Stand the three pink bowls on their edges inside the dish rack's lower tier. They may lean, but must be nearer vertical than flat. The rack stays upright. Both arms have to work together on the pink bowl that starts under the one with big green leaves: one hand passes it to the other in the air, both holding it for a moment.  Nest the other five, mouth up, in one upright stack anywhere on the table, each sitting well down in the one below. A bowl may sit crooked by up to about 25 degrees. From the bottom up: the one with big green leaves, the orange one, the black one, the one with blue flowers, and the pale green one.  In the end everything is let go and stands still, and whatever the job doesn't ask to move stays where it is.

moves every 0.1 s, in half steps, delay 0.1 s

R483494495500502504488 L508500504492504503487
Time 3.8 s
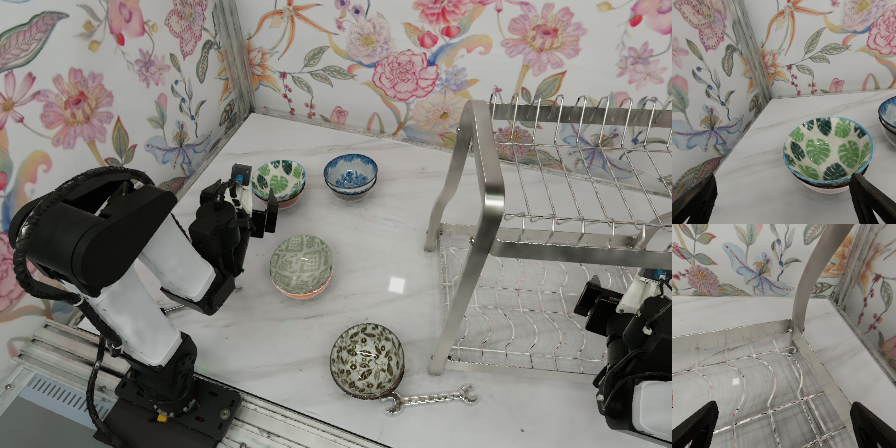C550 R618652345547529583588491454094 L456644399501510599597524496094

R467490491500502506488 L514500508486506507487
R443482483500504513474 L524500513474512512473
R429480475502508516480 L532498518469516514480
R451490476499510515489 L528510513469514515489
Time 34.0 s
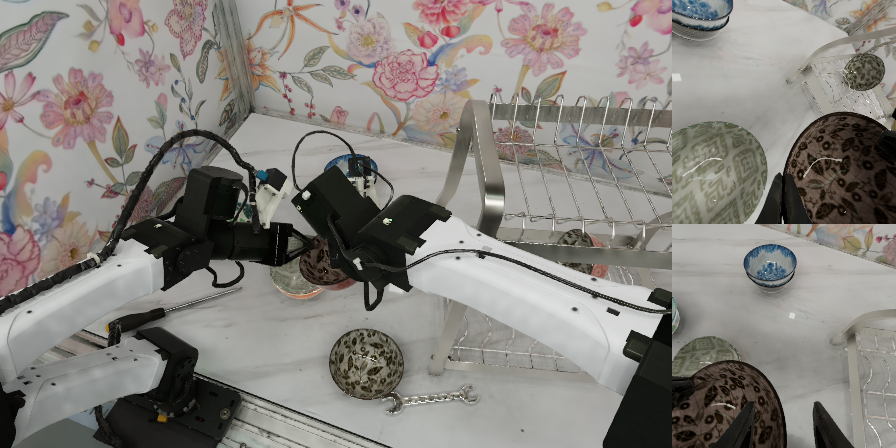C550 R511630356507570571600491500041 L490641360576555535565446446004

R497516499502500506500
R500514500502500506500
R501516497
R501518497
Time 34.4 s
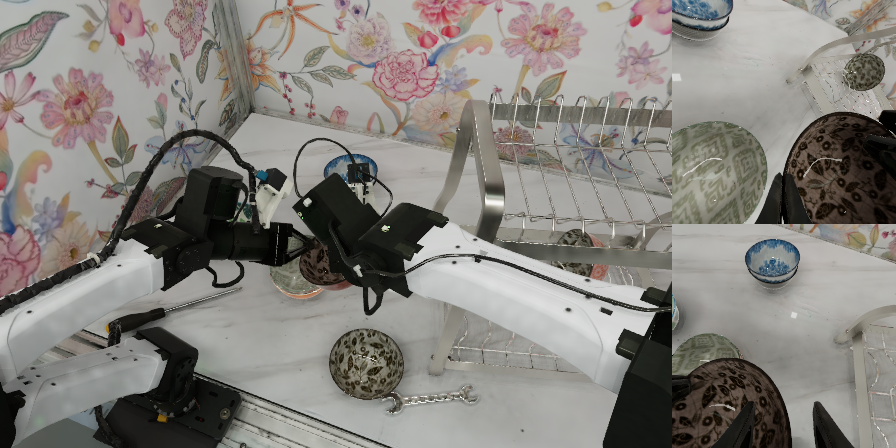C550 R511633356506570571600491500041 L490641360576555535565446446004

R499512498
R499504498504500505500
R499500498504500505500
hold
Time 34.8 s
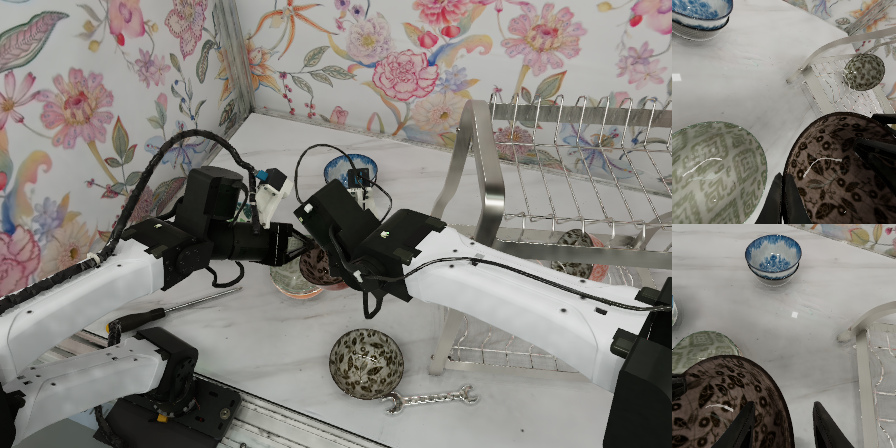C550 R511634356505570571600492501041 L490641360576555535565446446004

hold
R501498497
R501496497
R501490497
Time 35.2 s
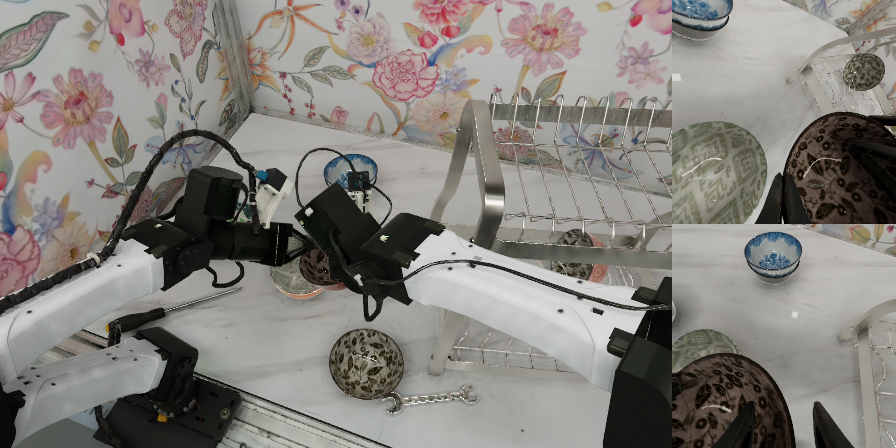C550 R511636356505570571600492501041 L490641360576555535565446446004

R499486498
R502488499
R500494500
hold
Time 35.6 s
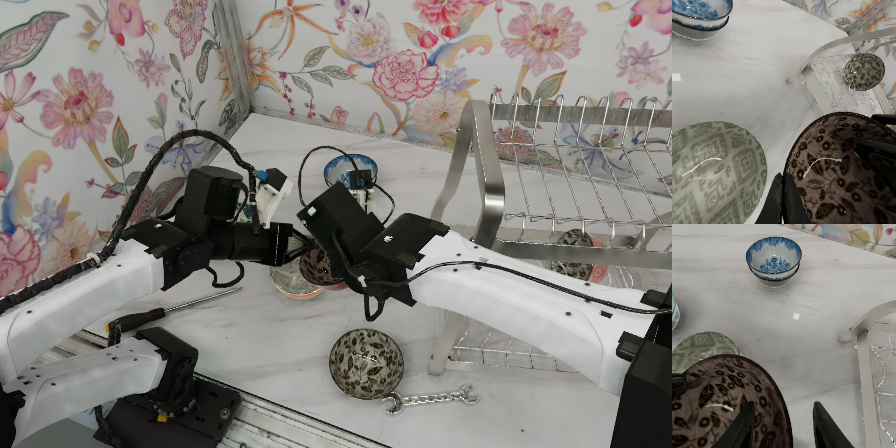C550 R511634356504569572600494501041 L490641360576555535565446446004

hold
hold
R502504499499500498460
R502504499499500498460
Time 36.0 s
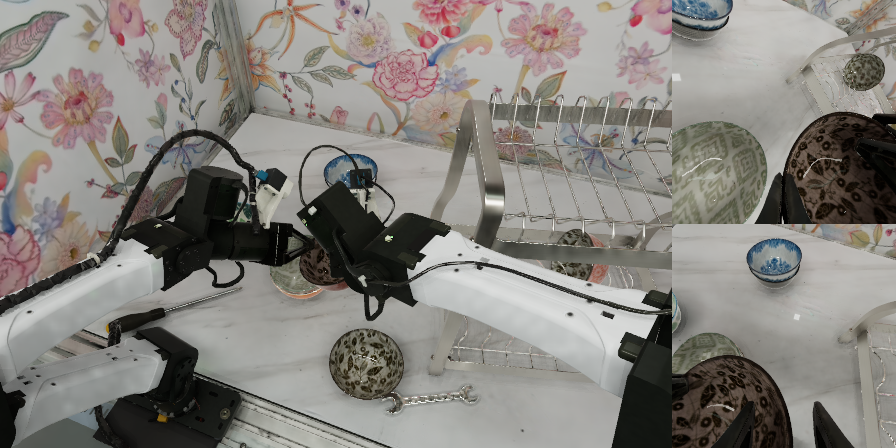C550 R511634356504569572600494501019 L490641360576555535565446446004

R502504499499500498480
R500504500497500499492
R500504500497500499492
R500504500497500499492
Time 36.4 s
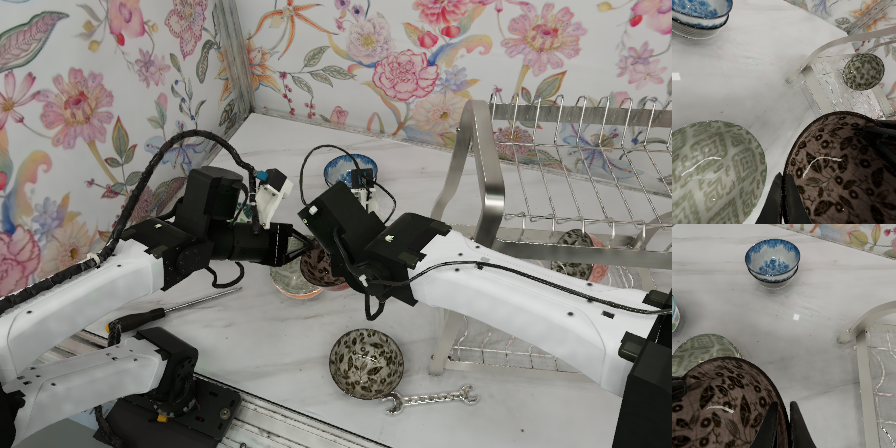C550 R511634356504569572600494500008 L490641360576555535564445447004

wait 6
L499498503500500500535
L499498503501500502535
L497500503501500502524
R496488508506500504492 L496502501
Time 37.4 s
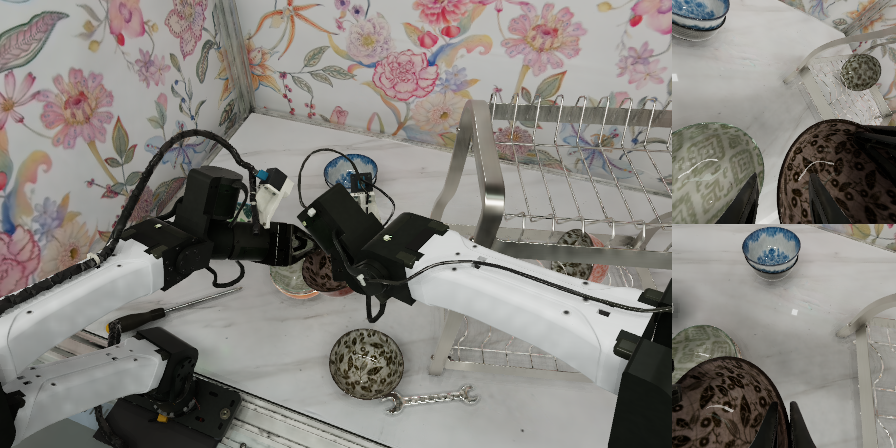C550 R512636355506572569600491501008 L490640360577554535563445446038

R495480508508500505492 L484488497
R495480508508502505492 L471472491
R495478481506496500492 L457452486501498508500
R497478452504490494492 L449444478501500515500
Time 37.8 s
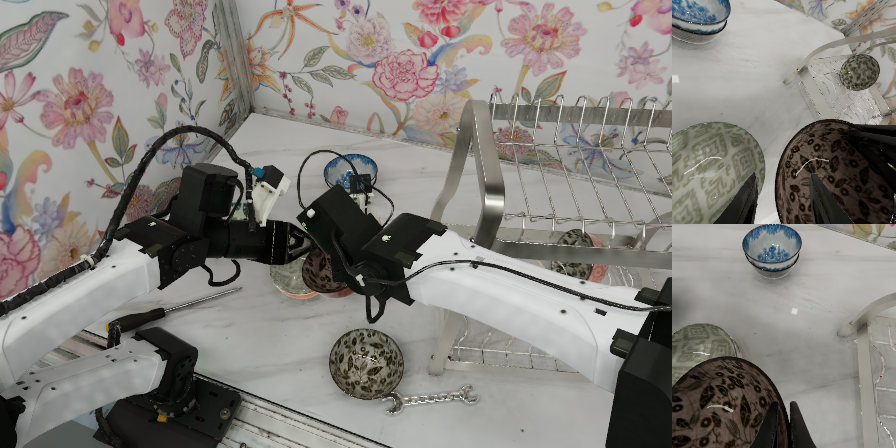C550 R512636355505571570600492501008 L487635360576553537564446445038

R504476424501484487492 L464472477497504520500
R513476403500480483492 L479506478491504521500
R523478400499480479492 L489534481487502522500
R529486428499488481492 L491534486489500517500
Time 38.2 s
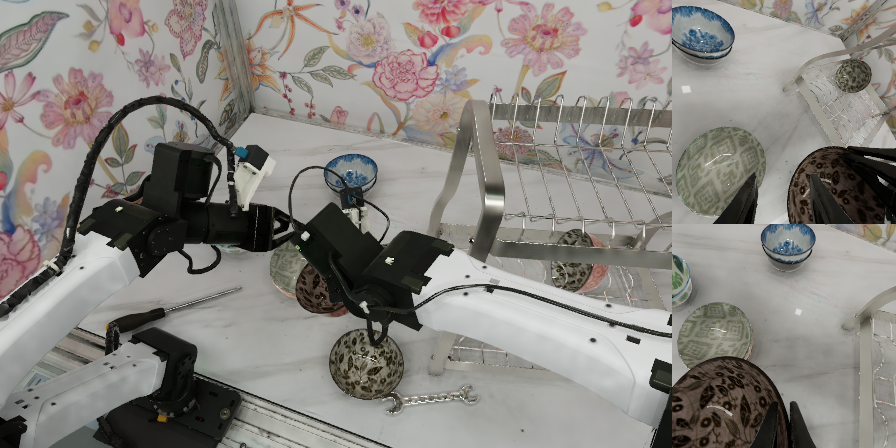C550 R509633343500571570599489512008 L484629358574556537566452442038

R536492431496488478492 L495526493494498519500
R543498427495486476492 L497520499499498520500
R550498411495480474492 L500520500500498523500
R544496428496484478492 L495518504499496520500
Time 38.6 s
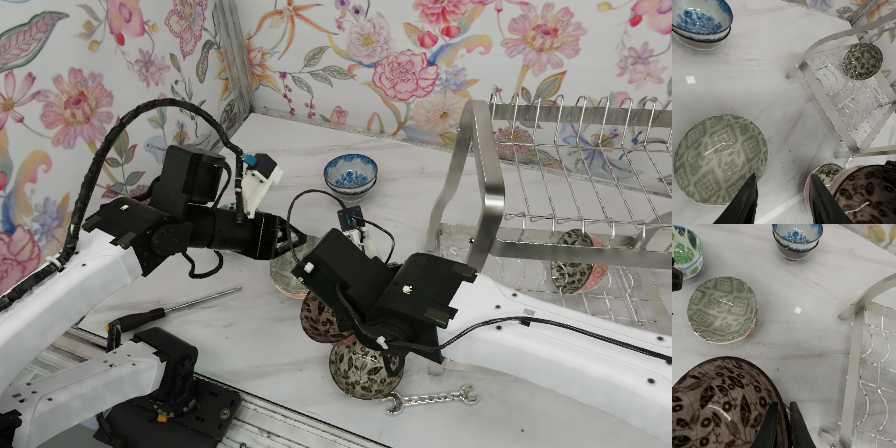C550 R512632332498573568596482521008 L485631357571561535567456441038

R550494433498484477492 L493518505499494522500
R559498434497484475492 L493518505499494522500
R570504419496480472492 L495518504502496523500
R560502437495484476492 L494514507501496519500
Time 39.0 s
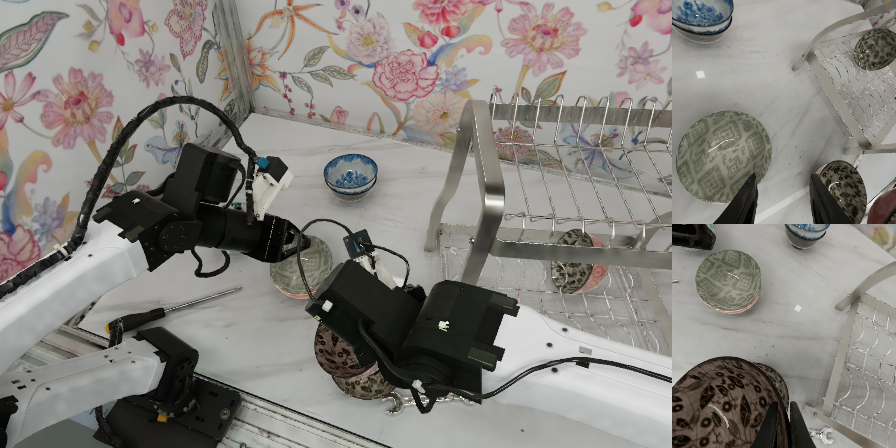C550 R517630322496574567592477531008 L486634356566567534570462440038

R567500445497484475492 L492518507501494521500
R577504448499484473492 L493518505502496523500
R591508439496480467492 L497520503503496525500
R574506452498484471492 L493516505501496521500
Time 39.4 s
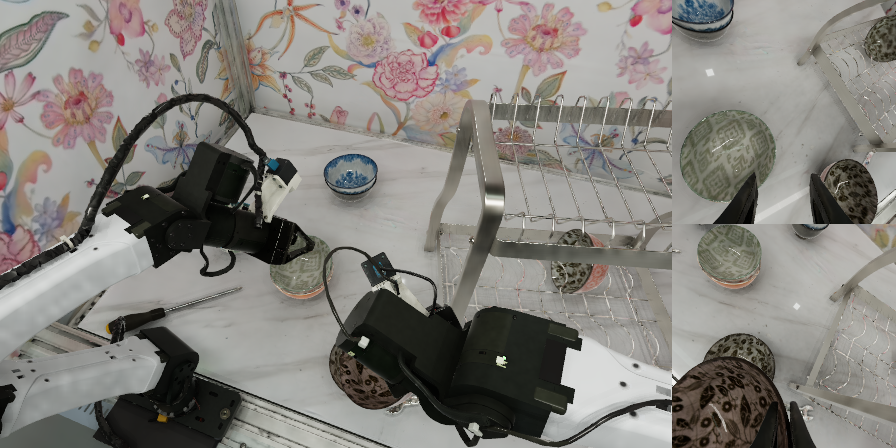C550 R525628314495575566587471539008 L487635356561571535572468438038

R580506462500484470492 L492516507501494521500
R588510468501484468492 L489516506502494523500
R606512463503484463492 L493518505503496525500
R586508473503488469492 L491516503501496521500
